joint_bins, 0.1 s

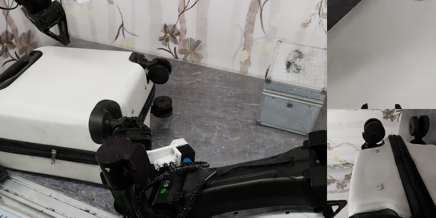R joints 96 39 6 19 69 105, 134 -106 183, 89 45 -9, -10 -1 -100, 55. L joints -36 83 102 -87 2 -7, 237 132 305, 29 -23 -93, -50 -86 5, 25. Camera -301 -367 642, 72 32 -62, 41 -91 0

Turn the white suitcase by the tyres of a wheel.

128 128 129 126 128 129 116 133 122 121 128 128 126 86
